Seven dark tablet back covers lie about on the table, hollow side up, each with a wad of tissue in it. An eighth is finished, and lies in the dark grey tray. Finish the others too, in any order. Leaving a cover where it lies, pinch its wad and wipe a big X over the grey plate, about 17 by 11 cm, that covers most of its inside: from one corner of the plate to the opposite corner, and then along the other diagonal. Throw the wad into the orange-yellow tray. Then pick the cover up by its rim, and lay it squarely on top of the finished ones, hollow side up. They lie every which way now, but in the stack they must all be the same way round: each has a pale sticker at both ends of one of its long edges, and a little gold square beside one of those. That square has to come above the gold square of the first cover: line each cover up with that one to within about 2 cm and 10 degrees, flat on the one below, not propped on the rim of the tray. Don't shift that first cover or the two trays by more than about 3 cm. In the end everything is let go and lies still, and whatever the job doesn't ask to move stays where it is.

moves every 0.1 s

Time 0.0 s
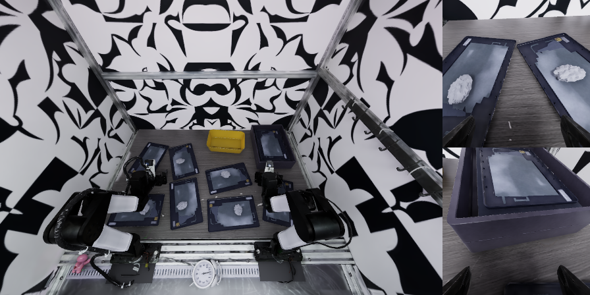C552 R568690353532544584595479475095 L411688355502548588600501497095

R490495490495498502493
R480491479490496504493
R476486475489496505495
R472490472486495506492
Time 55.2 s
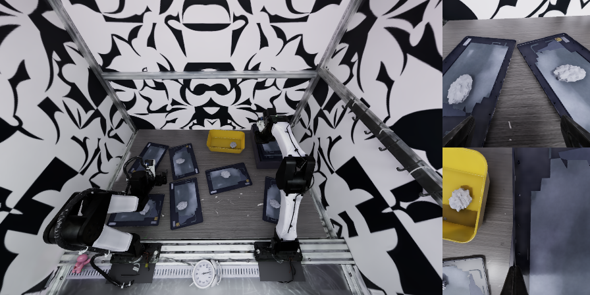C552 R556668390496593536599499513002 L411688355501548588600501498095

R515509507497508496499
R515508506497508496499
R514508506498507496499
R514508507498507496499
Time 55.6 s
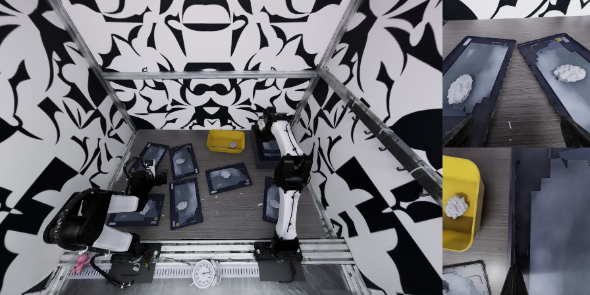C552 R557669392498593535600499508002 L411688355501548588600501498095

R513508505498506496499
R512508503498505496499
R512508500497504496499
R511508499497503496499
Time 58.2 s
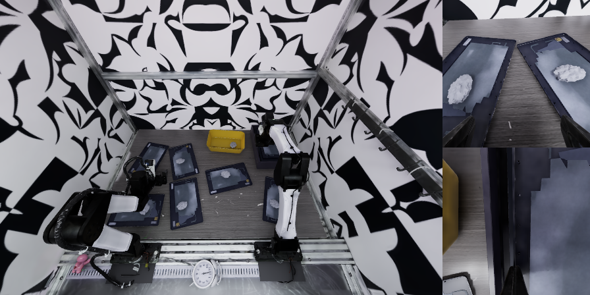C552 R561680392504595531600495503002 L411688355501548588600501498095

R499502503503499501499
R499503501
R499503501
R499503501
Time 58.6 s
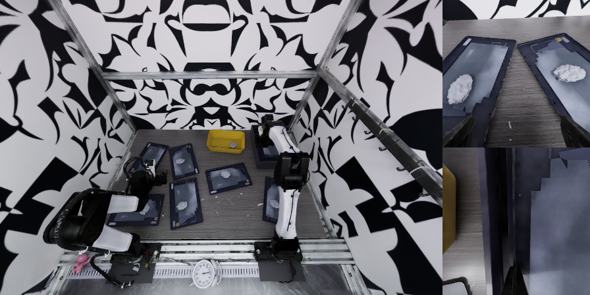C552 R561682393504595532600495503002 L411688355501548588600501498095

R499504500
R499504500
R499503499
R499503499
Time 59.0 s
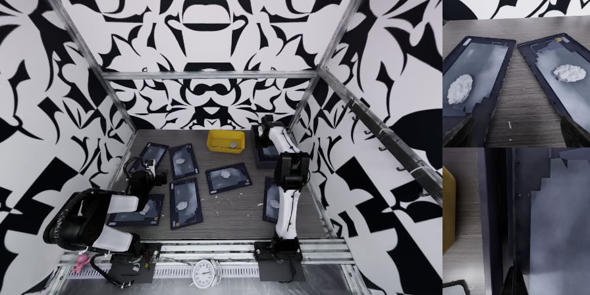C552 R561683393504594533600495503002 L411688355501548588600501498095

R499503499
R499502498
R499502498
R499502498
R499503498
R499503499
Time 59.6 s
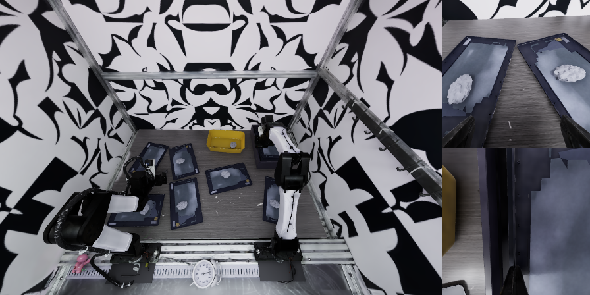C552 R561683393503594534600495503002 L411688355501548588600501498095

R500503499
R499503499
R499502499
R500502499
R500502499
R500502499499500500515
R500502499499500500515
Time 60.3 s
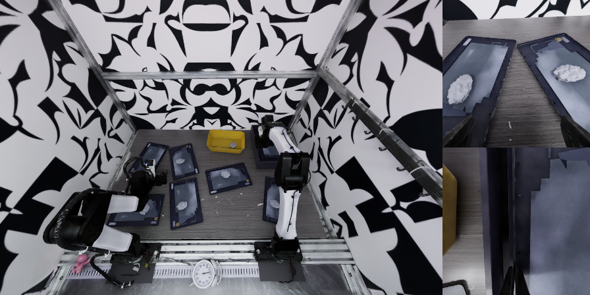C552 R560683393503594534600496503010 L411688355501548588600501498095

R500502499499500500511
R500502499
R500502499
R500502499
R500479493
R500455487
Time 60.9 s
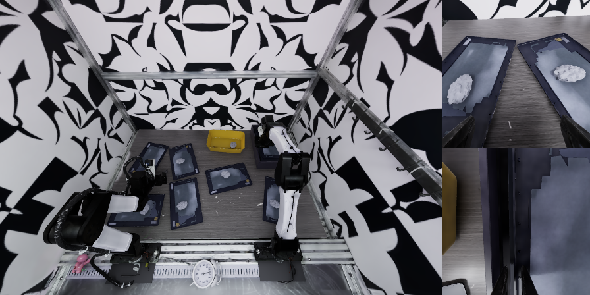C552 R560682392503594533600496503016 L411688355501548588600501498095

R502451474499504500500
R503455464500508500500
R504467454498510500500
R505484451497513500514
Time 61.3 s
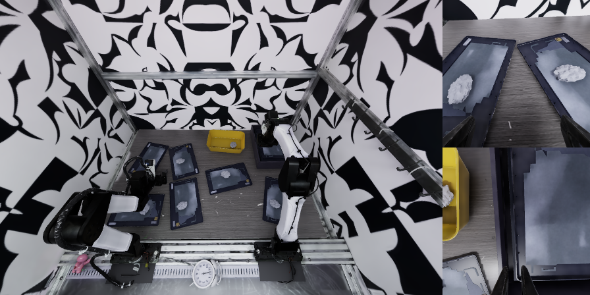C552 R560670384503594533600497500016 L411688355501548588600501498095

R506498454497514499514
R507507454497516499508
R506503470499513499500
R506499473502514499514
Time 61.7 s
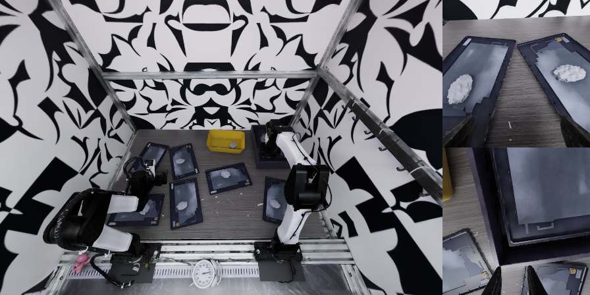C552 R562672367507597525599497487032 L411688355501548588600501498095

R506499472503514499514
R507503461501516499508
R506500471501513498500
R506502473502513498515
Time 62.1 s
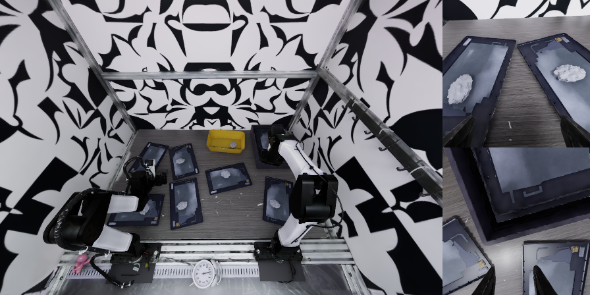C552 R563673356509597523597496475045 L411688355501548588600501498095

R507506471501514499515
R508512461500516499508
R507507471500513499500
R506506472501513499514
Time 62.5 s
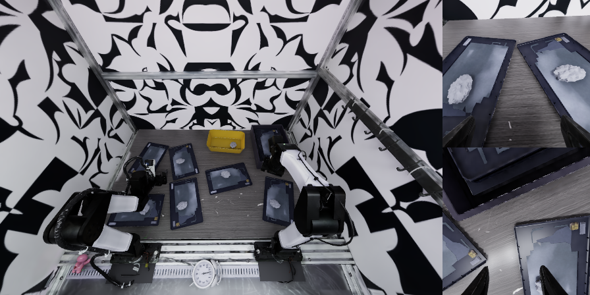C552 R564677344511597519593496464059 L411688355501548588600501498095

R507508471501514499514
R507513461499515499508
R507509469499513499500
R508509471500513499500
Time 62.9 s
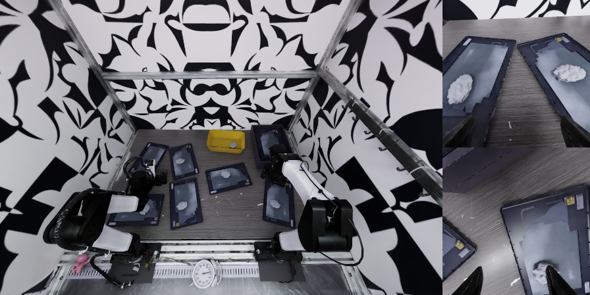C552 R564680334512598517589497455069 L411688355501548588600501498095

R509511468500514499500
R509514461498515499500
R508511468499513498500
R508509474499512498500
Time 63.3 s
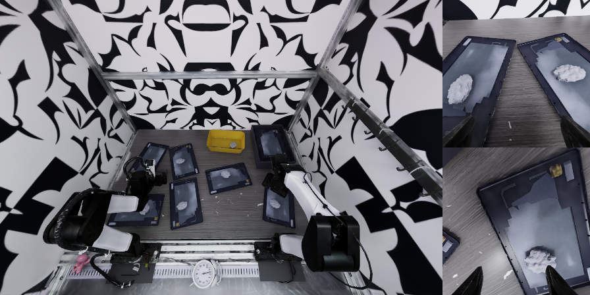C552 R565683323513598514584497445069 L411688355501548588600501498095

R508509476499511498500
R508509477498510499500
R507507480499509499500
R507506483498508498500
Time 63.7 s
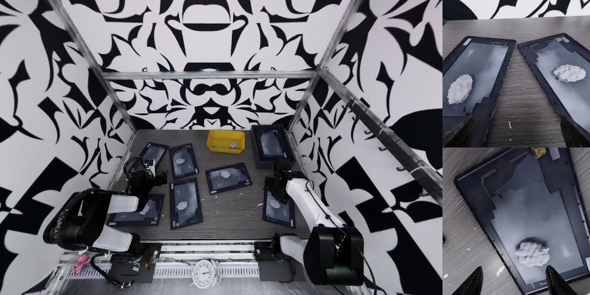C552 R566685317513598513579497439069 L411688355501548588600501498095

R505506484498507498500
R505506485498506498500
R506506485497506498500
R506506486497505498500
